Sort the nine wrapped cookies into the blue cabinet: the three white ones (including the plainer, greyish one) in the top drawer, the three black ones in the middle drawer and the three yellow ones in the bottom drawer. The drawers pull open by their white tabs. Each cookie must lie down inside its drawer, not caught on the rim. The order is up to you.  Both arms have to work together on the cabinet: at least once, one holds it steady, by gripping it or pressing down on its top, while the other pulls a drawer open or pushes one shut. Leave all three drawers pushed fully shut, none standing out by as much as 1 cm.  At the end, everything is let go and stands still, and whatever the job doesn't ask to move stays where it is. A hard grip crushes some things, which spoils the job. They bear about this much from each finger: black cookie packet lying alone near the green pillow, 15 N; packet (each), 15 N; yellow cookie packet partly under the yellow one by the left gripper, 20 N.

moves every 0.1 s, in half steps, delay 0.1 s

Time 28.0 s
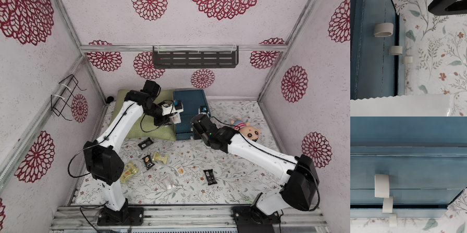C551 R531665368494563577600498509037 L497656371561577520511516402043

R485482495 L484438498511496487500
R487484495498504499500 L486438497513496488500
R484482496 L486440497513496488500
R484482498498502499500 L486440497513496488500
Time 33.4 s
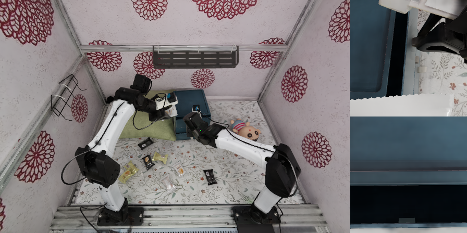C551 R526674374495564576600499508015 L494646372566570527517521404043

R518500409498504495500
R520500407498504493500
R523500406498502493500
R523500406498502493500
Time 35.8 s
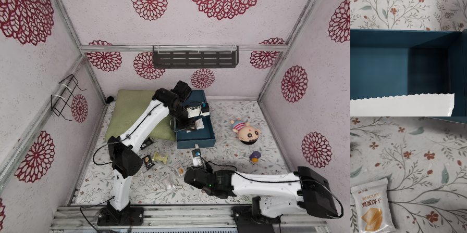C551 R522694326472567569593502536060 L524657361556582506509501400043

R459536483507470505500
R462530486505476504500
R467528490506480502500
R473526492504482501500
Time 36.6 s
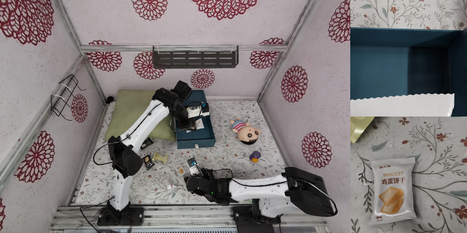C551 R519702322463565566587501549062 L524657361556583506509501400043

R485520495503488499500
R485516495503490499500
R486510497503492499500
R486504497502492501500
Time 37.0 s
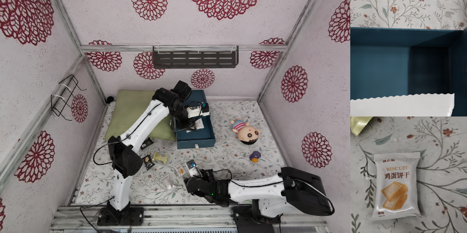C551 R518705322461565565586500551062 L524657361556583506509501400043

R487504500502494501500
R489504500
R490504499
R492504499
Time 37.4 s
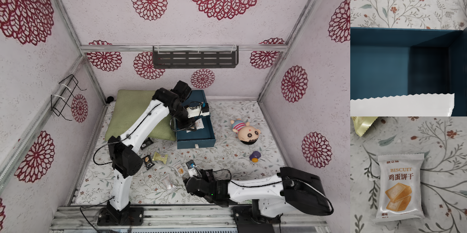C551 R517705322460565565585500552062 L524657361556583506509501400043

R496504499
hold
hold
hold
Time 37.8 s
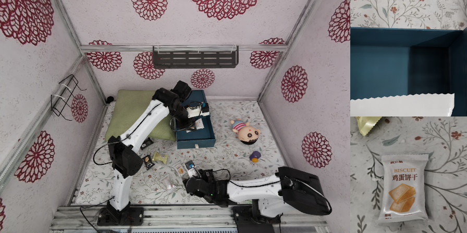C551 R517705322459565565584499554062 L524657361556583506509501400043

hold
R484504515499502502500
R467508533501506504500
R455512550500508506500
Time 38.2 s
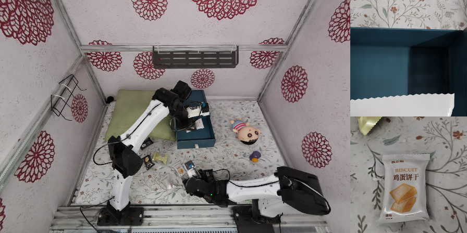C551 R516708322460566564584498554062 L524657361556583506509501400043

R442504560502512511500
R440504559503510514500
R444512554503508514500
R459522543503504510500
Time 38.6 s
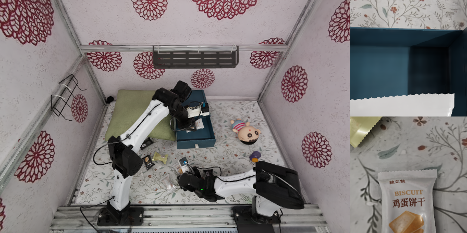C551 R509713330463566566587499550062 L524657361556583506509501400043

R470526536503502510500
R480524527502502505500 L496522494494502506500
R486522522501502503500 L491544490487504512500
R489508519501502503495 L487566489482506519500
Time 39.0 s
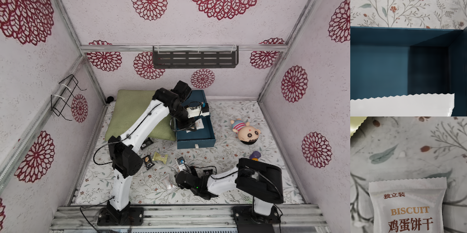C551 R507720333464565566587499549062 L523658361555583504509499400043

R493502514501502503495 L485578488479508522500
R499502510500502500495 L485576488481508523500
R501502509499502497495 L487570489482508521500
R501502509499502497495 L490554492486508516500
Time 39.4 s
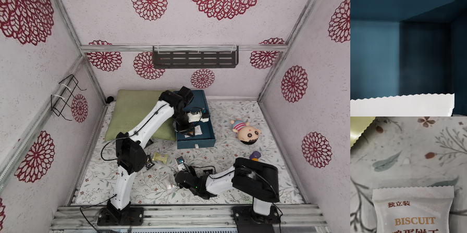C551 R506720334463564567587500549053 L522672360545589493507488401043

R501502509499502497495 L494546494489508513500
R502502507499502497495 L494528494495506509500
R502502505499502497495 L494514492496506505500
R501502503499500497495 L494502492499504504514
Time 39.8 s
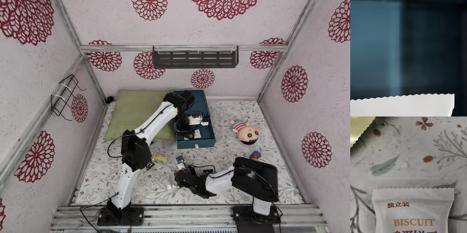C551 R506720334463565567587500549050 L522676361542590490505486401043

R502502501501500498508 L495502490499504504512
L496502492499504504506
L496504492
L496504492
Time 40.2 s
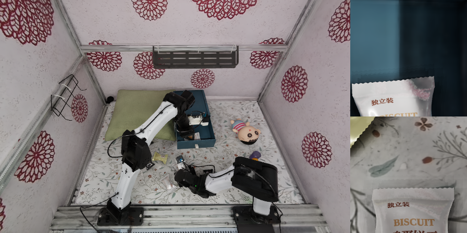C551 R506720335463565567587500548050 L522676361541591489505486401055

L498504493
L506476500507500492500
L512450508515496482500
L515420505521496471500
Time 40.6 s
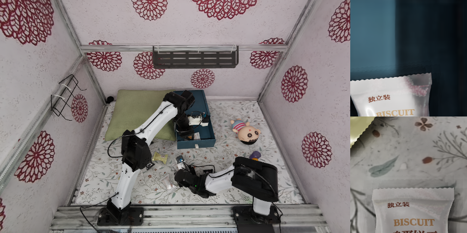C551 R506720335463565567587499549050 L522676360541591489504486401055

L517392495525496465500
L510408467515506465500
L504444442503516469500
R512488491499502497500 L492492433496526482500
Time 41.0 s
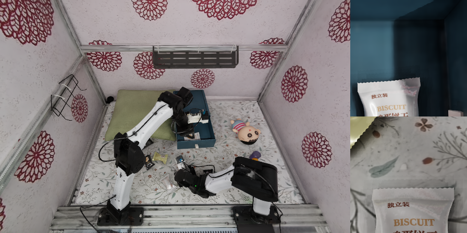C551 R506720335463565567587499549050 L521667355551586493500492400055

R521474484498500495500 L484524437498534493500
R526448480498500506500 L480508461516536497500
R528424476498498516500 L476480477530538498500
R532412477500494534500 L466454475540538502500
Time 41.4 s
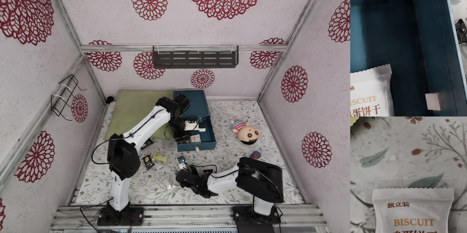C551 R511717333465566566587497548050 L519672352549587489486495401055

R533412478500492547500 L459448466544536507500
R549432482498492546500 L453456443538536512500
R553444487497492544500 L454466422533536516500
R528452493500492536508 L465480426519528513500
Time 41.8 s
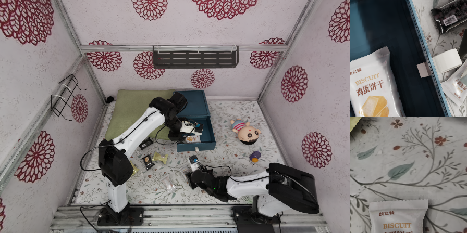C551 R524709330454560565586513549048 L513665347544590502468518407055

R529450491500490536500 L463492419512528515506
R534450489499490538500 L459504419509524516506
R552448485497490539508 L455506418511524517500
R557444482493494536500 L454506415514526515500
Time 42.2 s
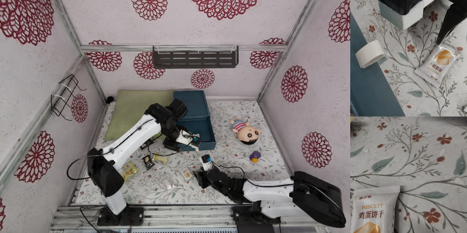C551 R533705329447555564584524549046 L508666336536593499455517412060

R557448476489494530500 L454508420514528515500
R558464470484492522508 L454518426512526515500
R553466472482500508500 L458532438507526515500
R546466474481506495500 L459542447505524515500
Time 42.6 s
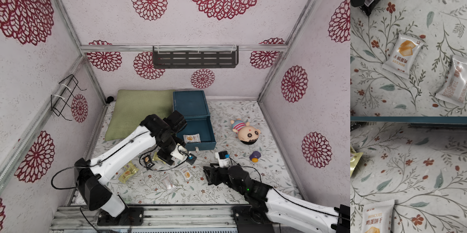C551 R545694329442547566581537545044 L501670322527596498440515421060

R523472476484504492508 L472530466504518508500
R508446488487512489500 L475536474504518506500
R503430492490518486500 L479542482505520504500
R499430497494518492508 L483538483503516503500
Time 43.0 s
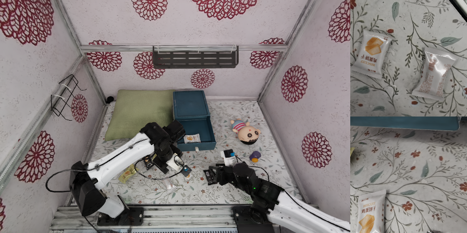C551 R546689326447556564585533541042 L497676318521598495433510427060

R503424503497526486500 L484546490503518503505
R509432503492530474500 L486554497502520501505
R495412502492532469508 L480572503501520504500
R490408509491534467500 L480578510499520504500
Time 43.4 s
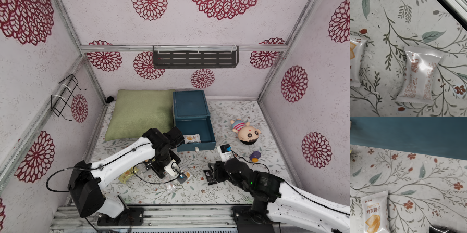C551 R542677327461565565592522532040 L494686316515598491426505433065

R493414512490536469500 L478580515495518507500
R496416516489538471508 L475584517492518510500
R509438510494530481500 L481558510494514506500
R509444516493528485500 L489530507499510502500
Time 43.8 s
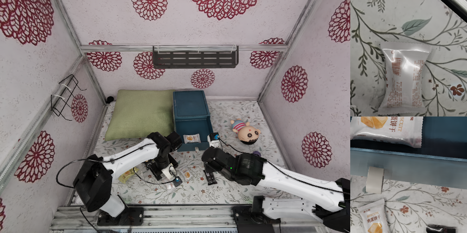C551 R535665330482574565598507518037 L490698318508598484420497440065

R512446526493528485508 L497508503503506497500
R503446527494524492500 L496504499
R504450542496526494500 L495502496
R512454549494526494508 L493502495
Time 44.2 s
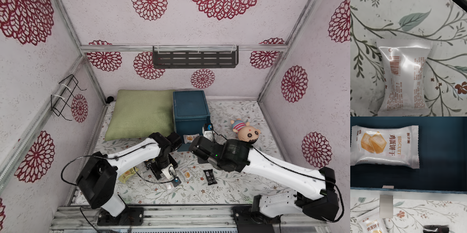C551 R533660335495578562600500508036 L490699319508599485419498442065

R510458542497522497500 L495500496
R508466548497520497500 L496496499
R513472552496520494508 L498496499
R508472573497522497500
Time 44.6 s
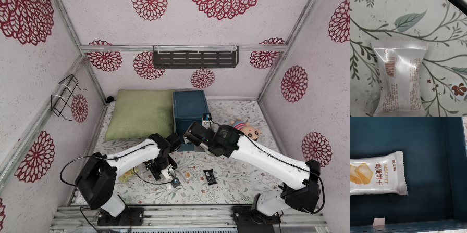C551 R533656344505580560600496497033 L489699318509599486419499442065

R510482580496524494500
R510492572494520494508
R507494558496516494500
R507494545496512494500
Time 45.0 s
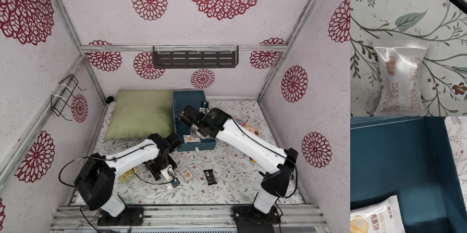C551 R533656359516581556598492485031 L489699318509599486419499442065

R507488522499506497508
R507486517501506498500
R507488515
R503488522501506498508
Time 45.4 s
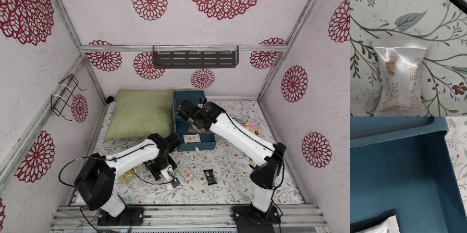C551 R532657364519582554598489482029 L489699318509599486419499442065

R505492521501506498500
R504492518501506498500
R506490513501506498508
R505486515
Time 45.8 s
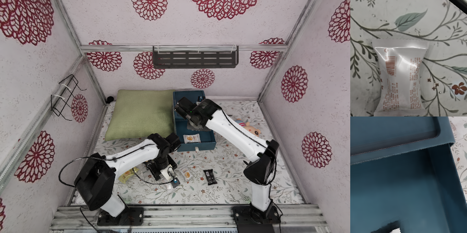C551 R532659367522582553597487480027 L489699318509599486419499442065

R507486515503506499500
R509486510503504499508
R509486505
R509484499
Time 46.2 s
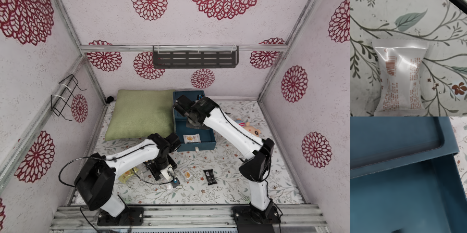C551 R532659369523582552597486479025 L489699318509599486419499442065

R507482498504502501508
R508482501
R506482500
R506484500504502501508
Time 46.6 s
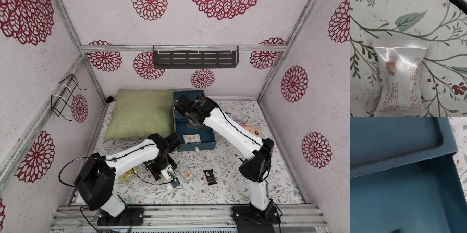C551 R532659369523582552597486479023 L489699318509599486419499442065

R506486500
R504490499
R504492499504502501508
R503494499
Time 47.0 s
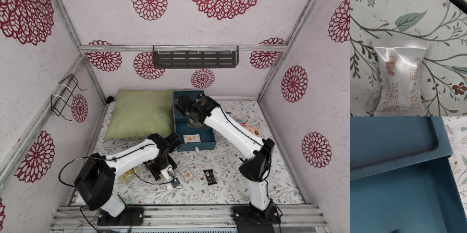C551 R532658369523582553597486478021 L489699318509599486419499442065

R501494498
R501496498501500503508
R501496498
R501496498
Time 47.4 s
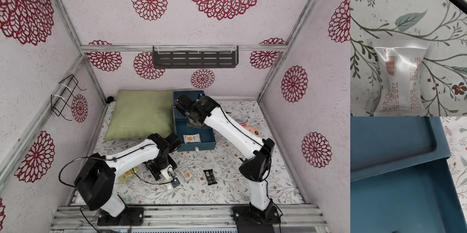C551 R532658369524581553597486478018 L489699318509599486419499442065

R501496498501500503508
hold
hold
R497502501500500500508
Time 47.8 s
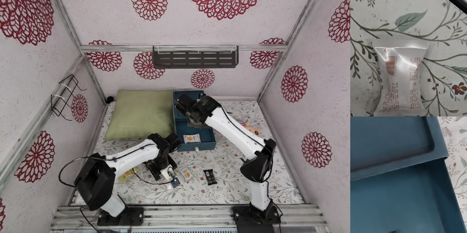C551 R533657369523581554597487478017 L489699318509599486419499442065

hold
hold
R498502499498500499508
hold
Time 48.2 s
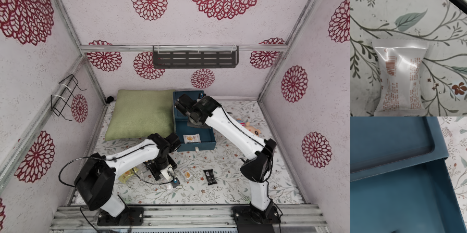C551 R533657369523581554597487478014 L489699318509599486419499442065

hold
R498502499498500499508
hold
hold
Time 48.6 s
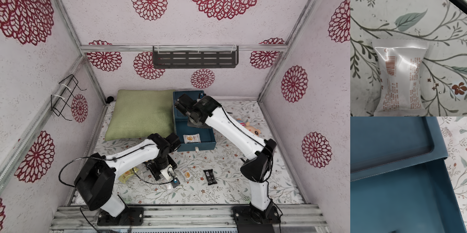C551 R533656369523581554597487478012 L489699318509599486419499442065

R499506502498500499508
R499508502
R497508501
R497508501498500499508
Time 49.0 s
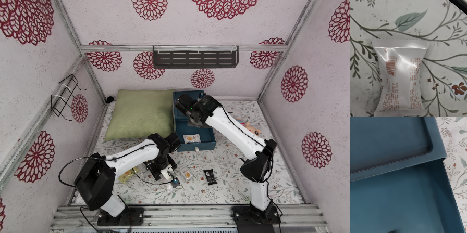C551 R533656369523581554597488478010 L489699318509599486419499442065

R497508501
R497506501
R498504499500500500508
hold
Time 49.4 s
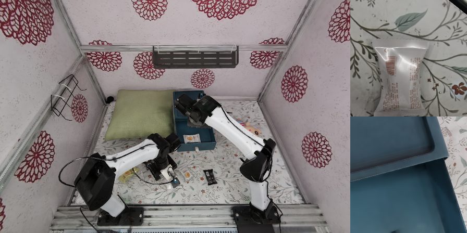C551 R533657369523581553597487478008 L489699318509599486419499442065

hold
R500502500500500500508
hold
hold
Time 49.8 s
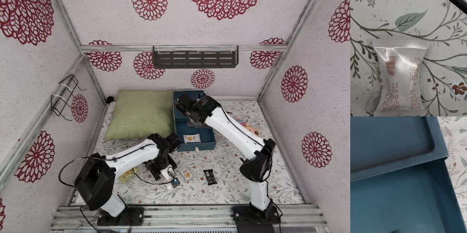C551 R533657369523581553597487478006 L489699318509599486419499442065

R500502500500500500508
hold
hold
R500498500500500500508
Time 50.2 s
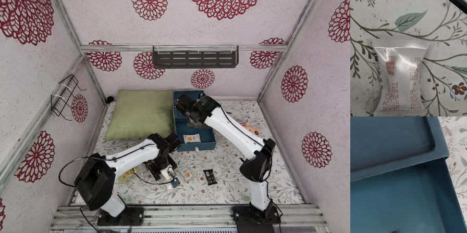C551 R533657369523581553597487478004 L489699318509599486419499442065

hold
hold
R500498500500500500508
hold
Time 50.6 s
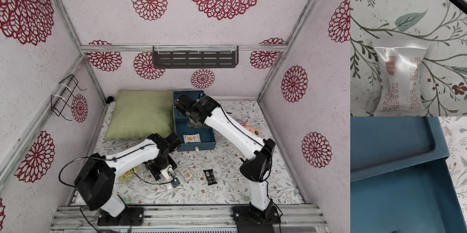C551 R533657369523581553597487478002 L489699318509599486419499442065

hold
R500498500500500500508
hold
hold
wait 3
